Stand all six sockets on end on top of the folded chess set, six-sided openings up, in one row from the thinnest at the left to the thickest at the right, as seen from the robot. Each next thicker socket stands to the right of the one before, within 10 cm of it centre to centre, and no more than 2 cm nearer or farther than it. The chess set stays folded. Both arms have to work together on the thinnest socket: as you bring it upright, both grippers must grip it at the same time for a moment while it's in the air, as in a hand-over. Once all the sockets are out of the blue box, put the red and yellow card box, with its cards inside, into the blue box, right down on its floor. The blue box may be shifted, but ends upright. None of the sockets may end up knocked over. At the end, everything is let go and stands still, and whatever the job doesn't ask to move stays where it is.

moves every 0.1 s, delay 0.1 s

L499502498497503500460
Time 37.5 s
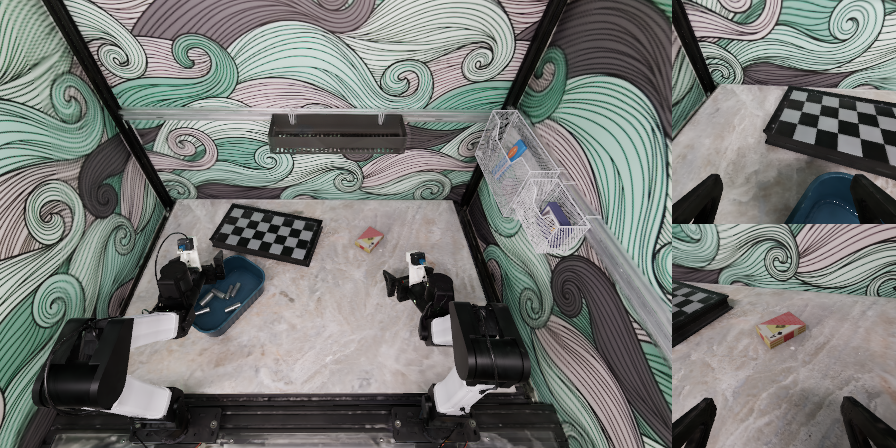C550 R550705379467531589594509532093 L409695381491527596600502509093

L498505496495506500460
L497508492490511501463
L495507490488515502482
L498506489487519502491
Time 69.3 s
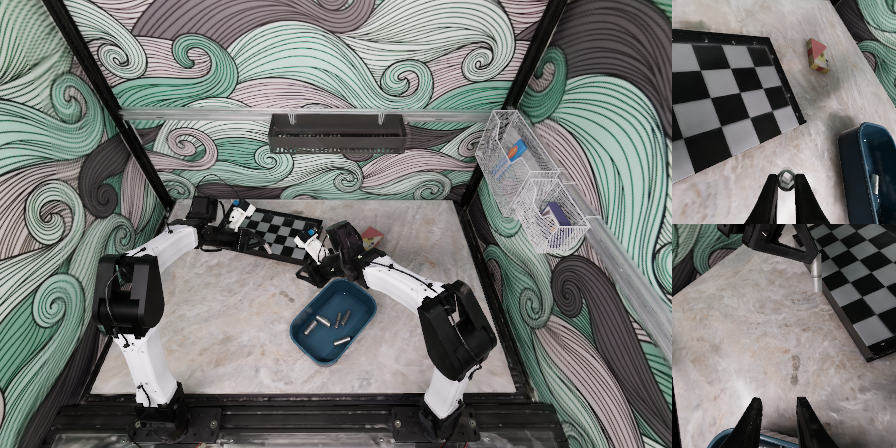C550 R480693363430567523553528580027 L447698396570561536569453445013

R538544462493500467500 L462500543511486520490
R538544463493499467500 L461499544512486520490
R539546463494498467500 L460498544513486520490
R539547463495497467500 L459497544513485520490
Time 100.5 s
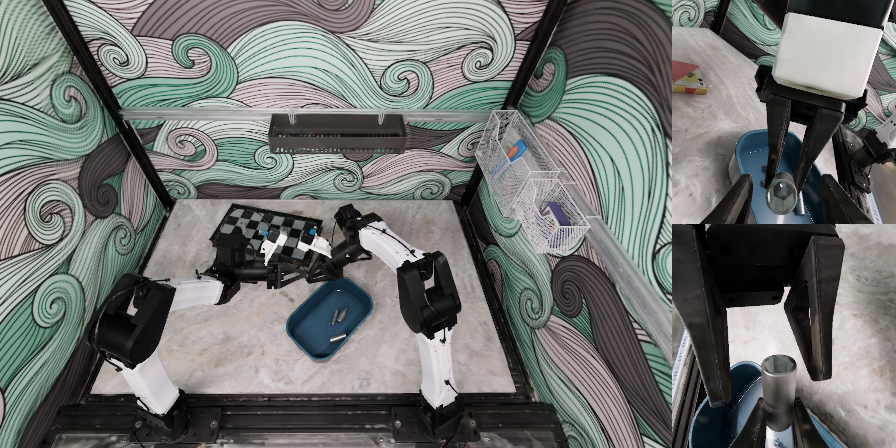C550 R484695361424560474502542591019 L482688364597517515522446419049

L499500500500500500460
L499500500500500500460
L499500500500500500469
R500501501 L500499498500501500481
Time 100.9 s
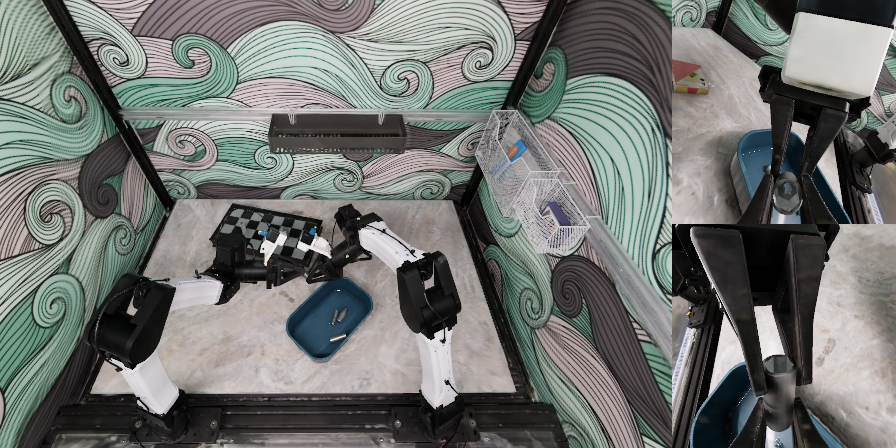C550 R483695361424560474502542591019 L482688364597517516523446419019

R501501501 L501499498500501500481
R501501502 L501499499500501500481
R501501501 L500499498
R500501501 L500499498
L500500499
L501500499
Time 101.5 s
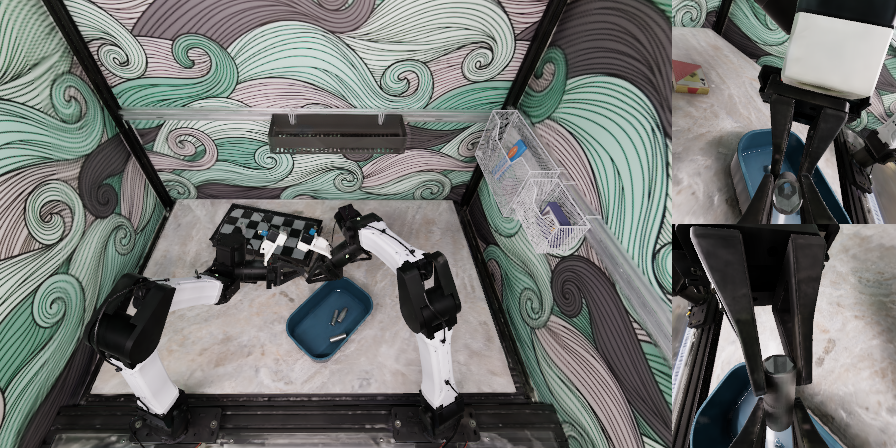C550 R483695361424560474502542591019 L482688364597517516523446419019

hold
hold
R500501501500501499514 L501499499
R500501501500501499509
R500501501500501499507
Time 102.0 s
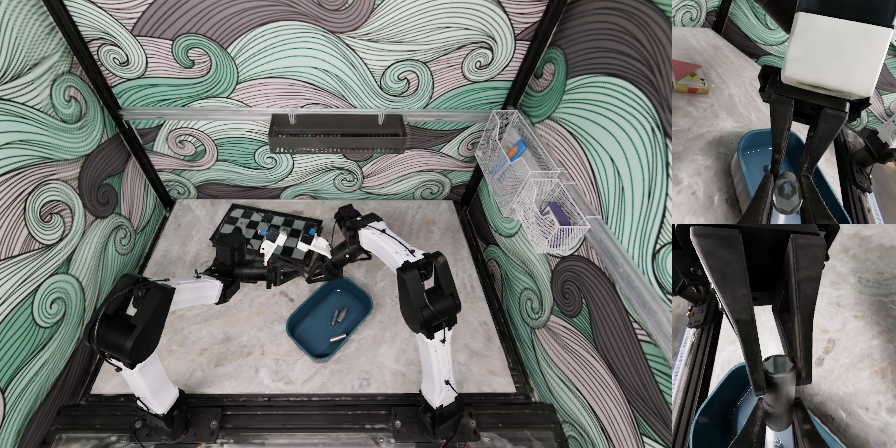C550 R484695361425560474502541591027 L482688364597518515522445419019

hold
R507496500500499499500 L493499504501498501490
R513493501500498498500 L486499507501496503490
R518498494502493493500 L485502520501491509490
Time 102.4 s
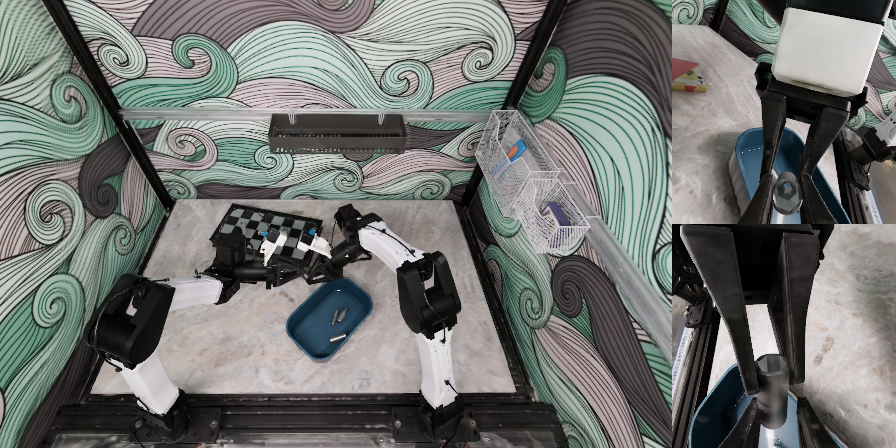C550 R484695361425561474503542591027 L481689364597518515522445419019

R522503489504489488500 L487505533502486514490
R520513479503485483500 L492511544502482519490
R518521473502482481500 L493519547501479522490
R516526470502481479500 L493526548500477524490
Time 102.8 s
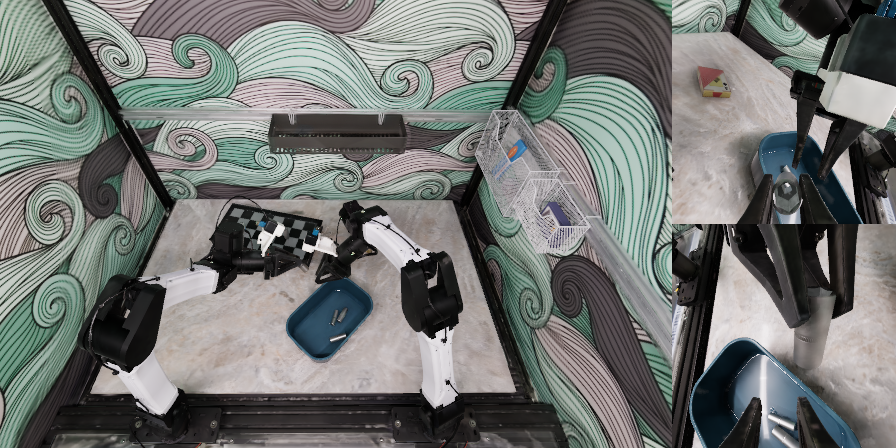C550 R491696360436572473500535594027 L479685374592528526537452420019

R516528469502480479500 L492533550498476525490
R517527471502481479500 L494539549497476526490
R518527472502481478500 L493541549496476527490
R520528471501482478500 L491540549497475527490
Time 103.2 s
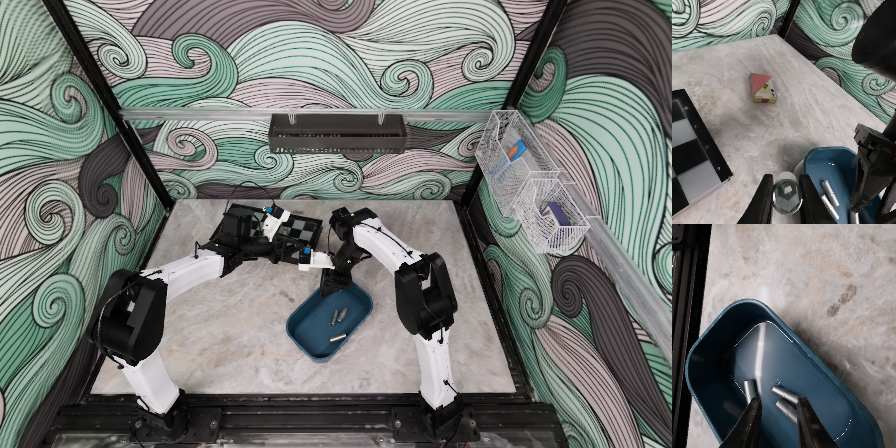C550 R495702353457585470490529595027 L479688387579545542559463429019

R521530469500482477500 L489537549498475527490
R522529468500482477500 L488536549499475527490
R522527470501482477500 L487536548498475527490
R517518478499487483500 L486532534498481521490
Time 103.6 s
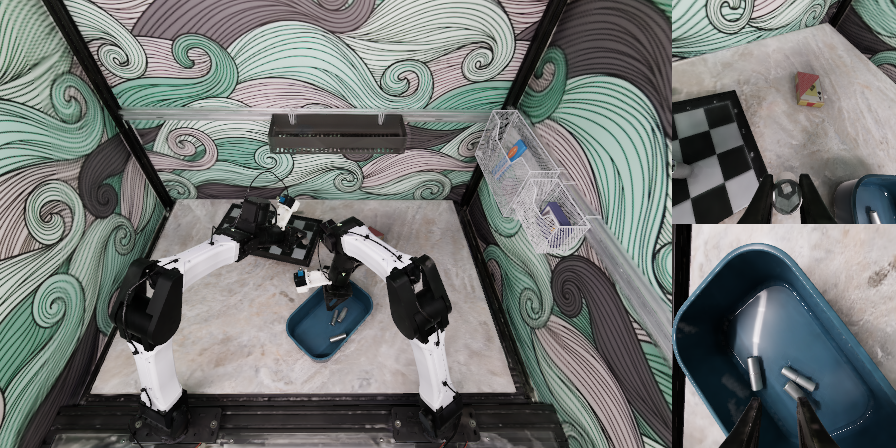C550 R499710346481593469481528594027 L479692402558559556578478442019

R516516480499488484500 L485531530498482520490
R516515481499489485500 L485531527498483519490
R516517478498488485500 L489528530499483518490
R513513480497490488500 L490526521499486515490
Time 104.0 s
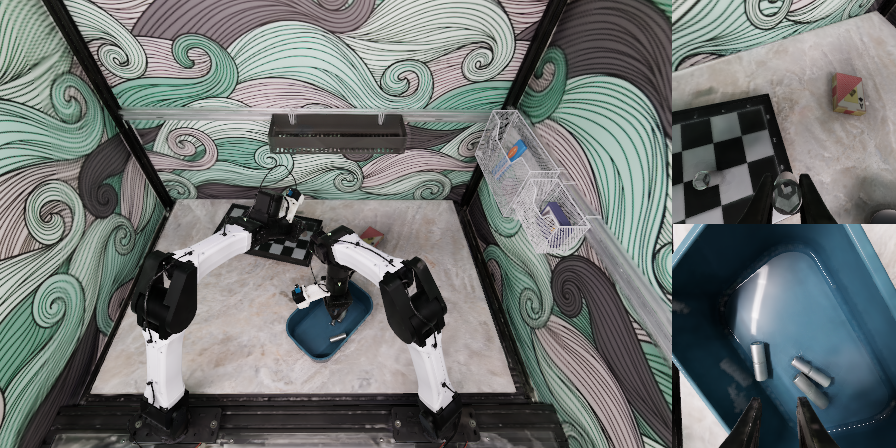C550 R502714342497596471476527593027 L478695410543566562587489451019

R511512484497493492500 L490529514498488513490
R510513486497495493500 L490530511498490511490
R509514486497495494500 L491529513499490509490
R505511487497495495500 L492528512500491508490
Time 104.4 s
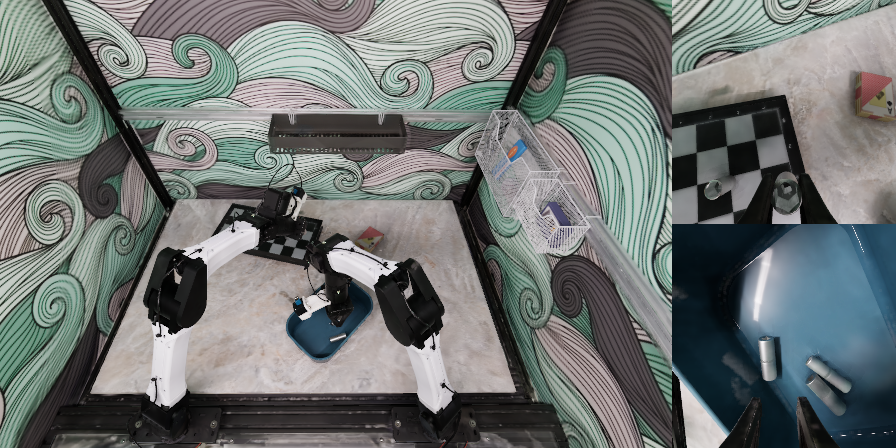C550 R505718339505596472474528592027 L477699413534570563590495456019

R504510488497495496500 L493526511500492508490
R504510488497496497500 L494524511500492507490
R505511487497496496500 L495522512501492507490
R505510488497496496500 L495522510500492506490
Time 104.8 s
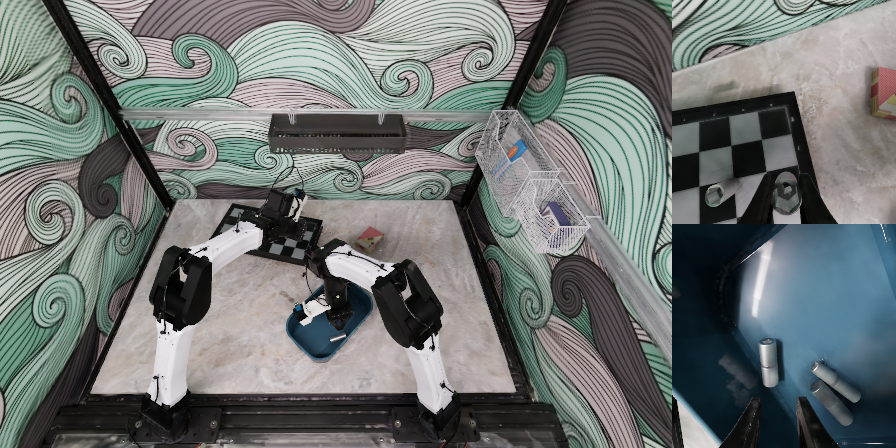C550 R506721338508596473472528592027 L476702414530571564591498459019

R503506490497497497500 L495521508500493506490
R503503491496497498500 L495519507500494505490
R503502491496498498500 L495517506500494505490
R503502490496498498500 L496516506500494504490
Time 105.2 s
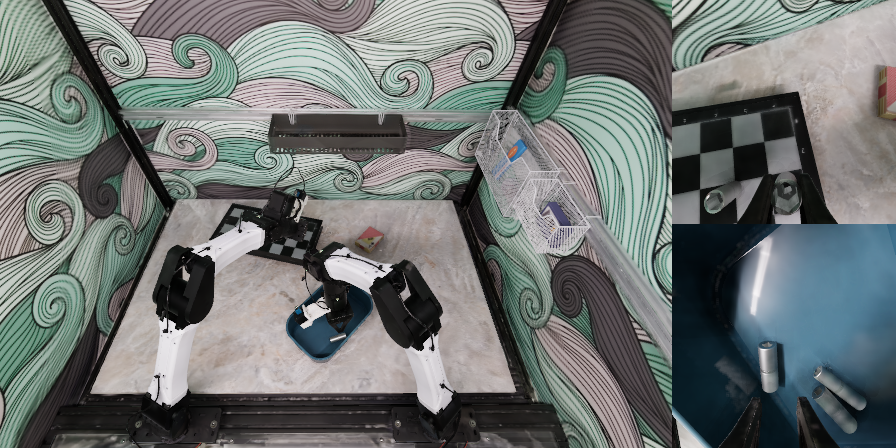C550 R506722338508596474471527592027 L476703415529571564591500459019

R503502490496498498500 L496516506500494504490
R503502491496498498500 L496517505500494504490
R503501492496498498500 L496515504500495504490
R503501494497499498500 L496509503500496502490
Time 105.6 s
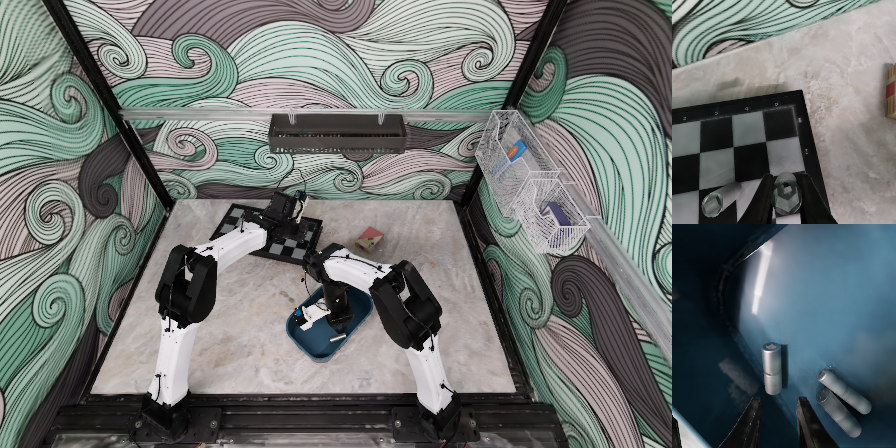C550 R506722337510596473470528591027 L476707415525573564592502462019

R502501495497499499500 L497501503
R501501497 L498497503
R501501498 L499497503
L500497502
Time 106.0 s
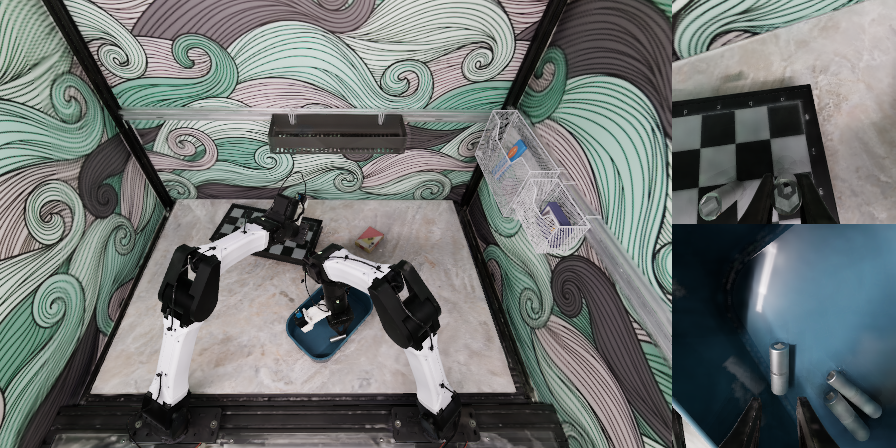C550 R507722336511595471470531590027 L475708416522573565593503464019

L501498501
L500498501
hold
hold
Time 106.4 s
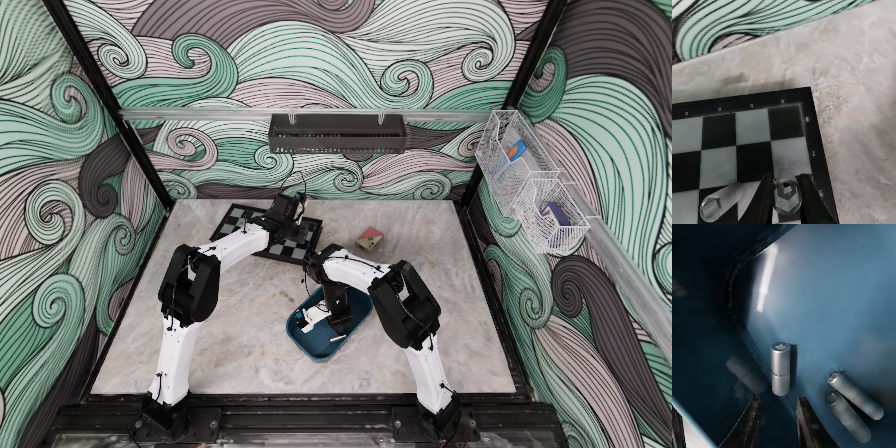C550 R507722336511595471470531590027 L475708416523573565593503464019

hold
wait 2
R496500499500502503500 L500501500
R491499497501503506500 L501503500
R486503495501505509500 L501506500
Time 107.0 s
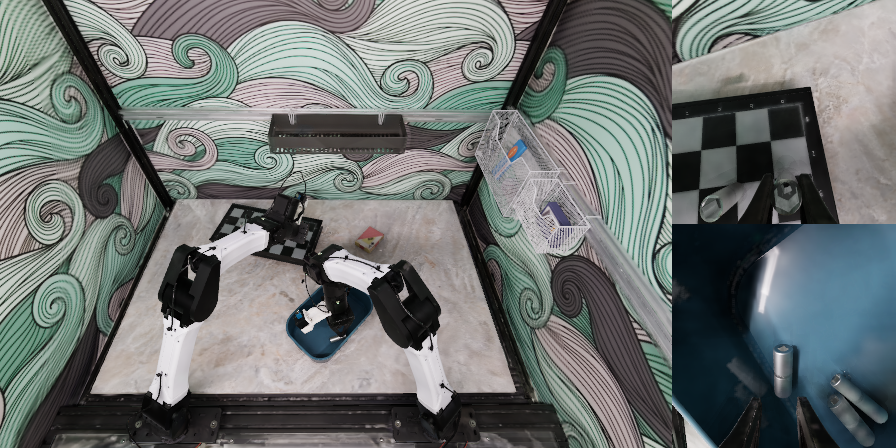C550 R507723334510594469470533590027 L475707416523572565593503464019

R482504496503506512500 L501508500
R481501499505505512500 L500510499
R482499502506504510500 L499513498
R485498504506503508500 L499515497
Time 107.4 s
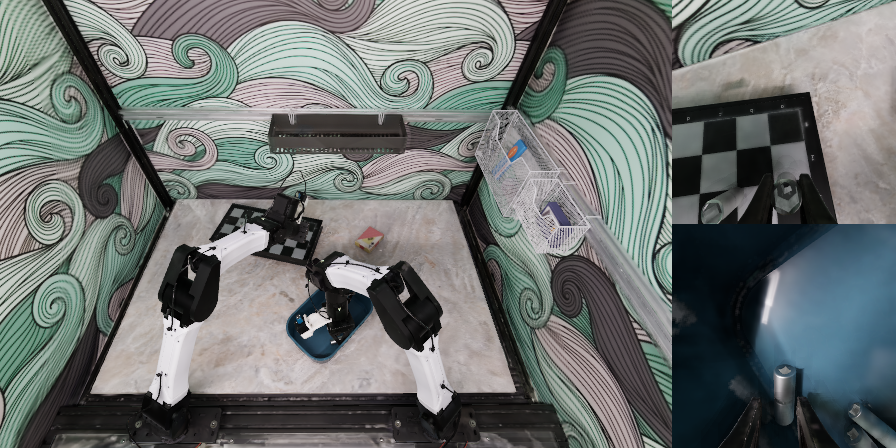C550 R505727331504594467471533590027 L476706417523571567593503464019

R488500505505503506500 L499517496
R491500505505502505500 L499518495497501502490
R492500504505502504500 L498519495497501502490
R493501503504502504500 L497520494497501502490
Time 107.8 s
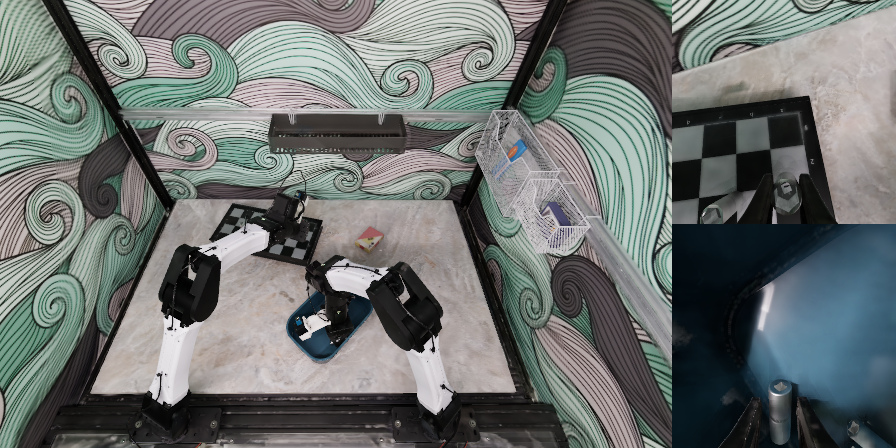C550 R504729331501595468471531590027 L476707418524570567593503464019

R493502503504502503500 L497519494497500502490
R494501502504502503500 L498518494497501502490
R494501502503502502500 L498516495497500502490
R494501502503501502500 L498516495497500502490
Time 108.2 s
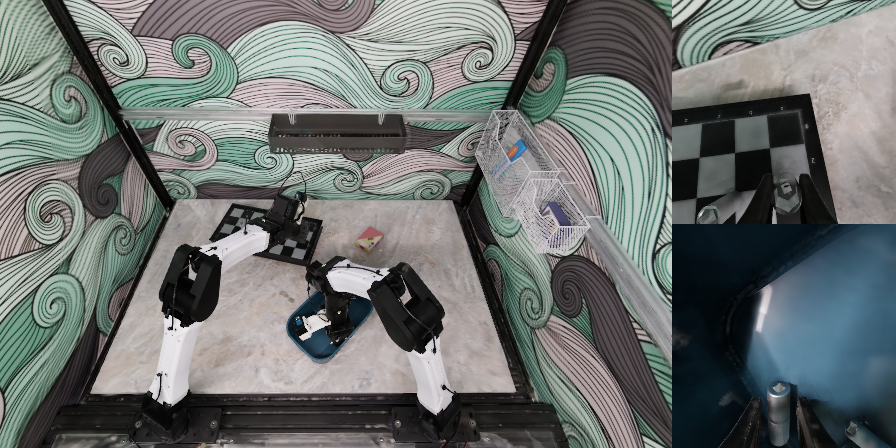C550 R504729331500595469471530591027 L476707418524570567593503464019

R495501502503501502500 L497516495497500502490
R495501502503501502500 L498515495497500502490
R495501502503501502500 L498510496
R495501502 L499504498
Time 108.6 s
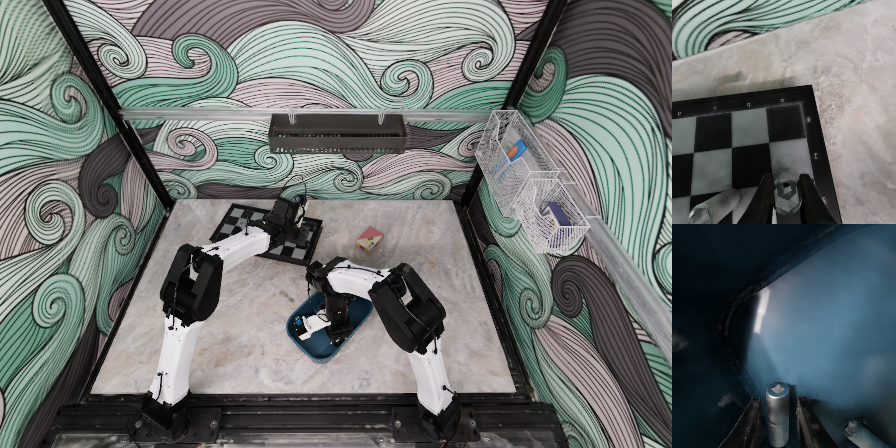C550 R503729331499595470471528591027 L475712416523572565593503464019

R496501502
R497501502
R497501503
R497501503
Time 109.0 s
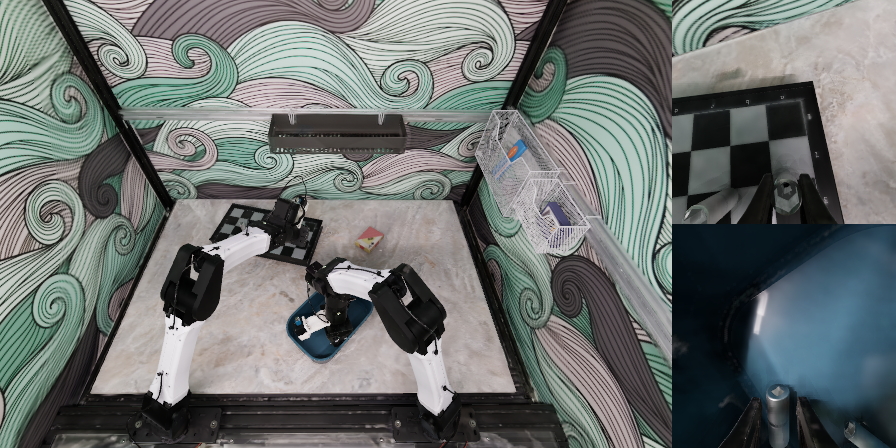C550 R503729331498595470472528592027 L475712416523572565593503464019

R497501503
R497501503
R497501503
R498501502
R498501502
R498501502
R498500502
R498500502
R498500502501500501473 L500499500500500500531
R498500502501500501473 L500499500500500500531
R500499501500500500486 L500499500500501500525
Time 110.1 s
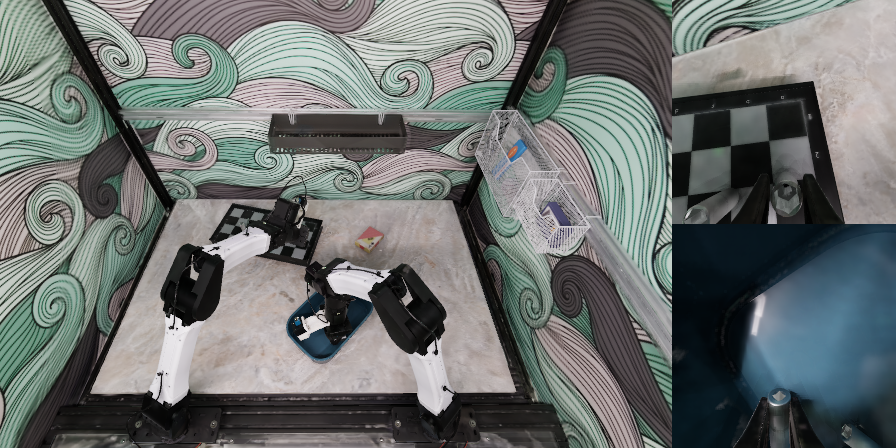C550 R502729331498596471471527592015 L475712417522572566593503465048

R500499501500500500486 L501498500
R500495502500500500486 L501498499
R499492503 L501499499
R499485505
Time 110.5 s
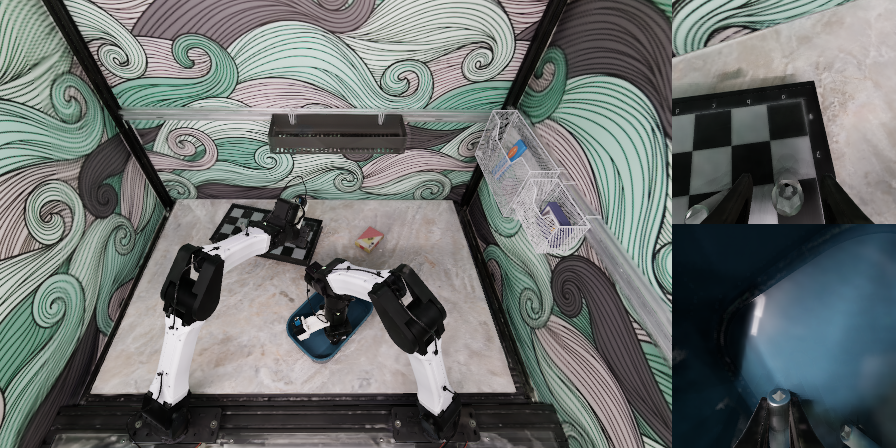C550 R502729331498596471471527592015 L475712416522572565593504464049

R498478507
R499469510498503500490 L501498500
R502462511496506499490 L501498500
R507466510492513498490 L501498500
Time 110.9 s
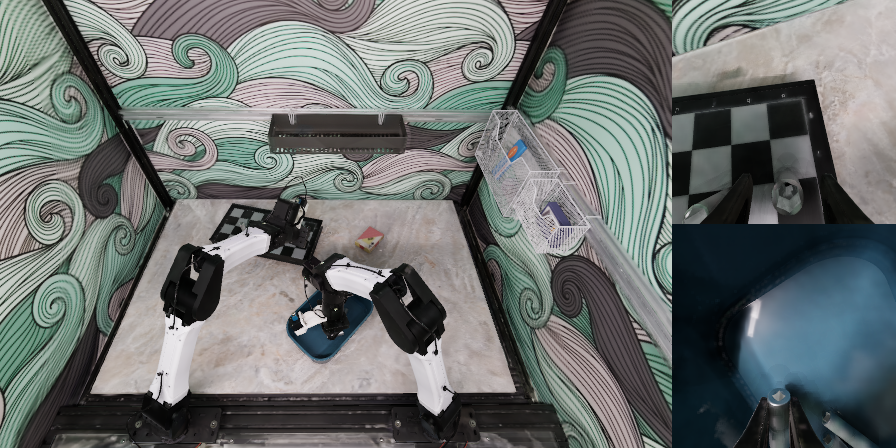C550 R499724334495596473471524593015 L475712416522572565593504464049

R512472509488519498490 L500498500
R515482506485523497490 L500498500
R515487504483525497490 L500498501
R512489504483525498490 L500498501
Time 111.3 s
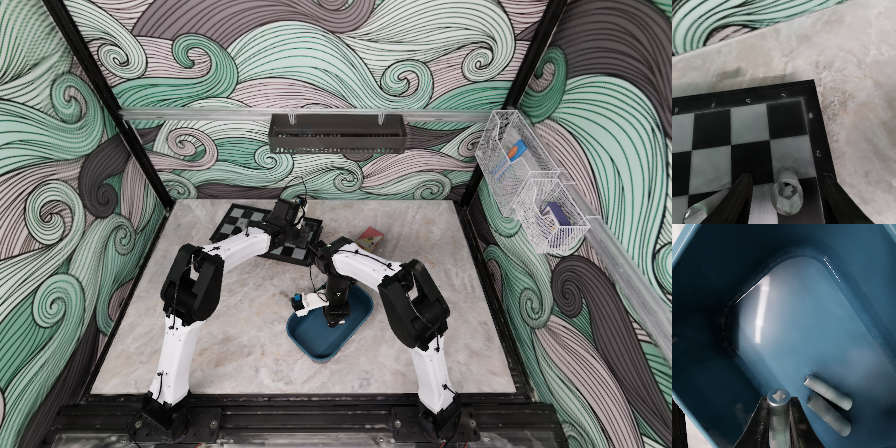C550 R502718340489594468489531594015 L475712416522572565593504464049

R509488505484526499490 L500498501
R507487507484526499490 L500498500
R506486508485527499490 L500498501
R504486508485527499490
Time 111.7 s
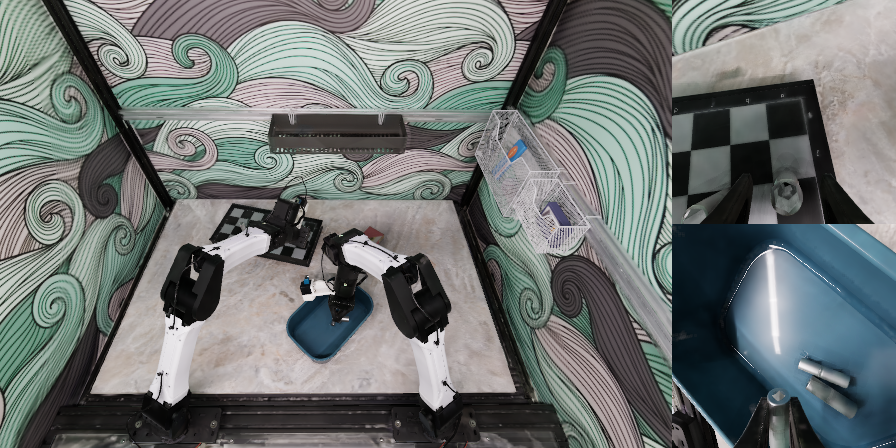C550 R503717344480590461512542590015 L475712416522572565593504464049

R504486508485527500490 L500498500
R502485510484527500490 L499492496
R500485512484528500490 L497486493
R498484514484528500490 L495476484505502501500
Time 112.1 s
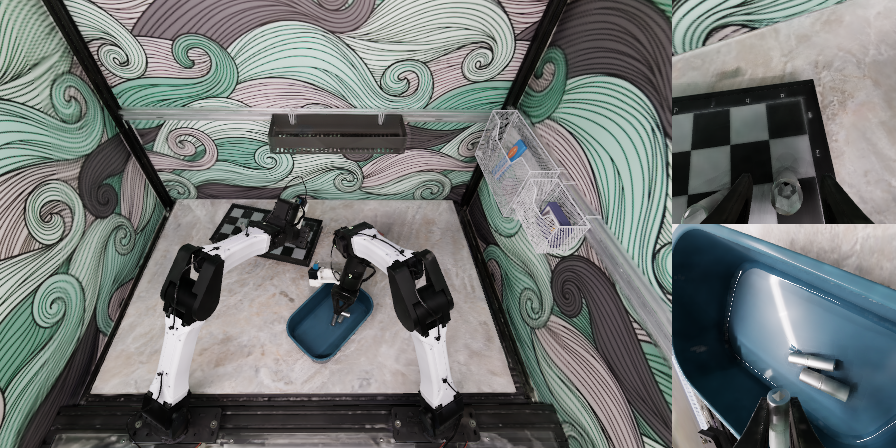C550 R504714348469586458535551579015 L475712416522573565593504464049

R497482514484527500490 L494468477509504501500
R495481515484527501490 L494466474516506502500
R493481516484528501490 L497464477522509503500
R491481517484528500490 L498469480527510505500
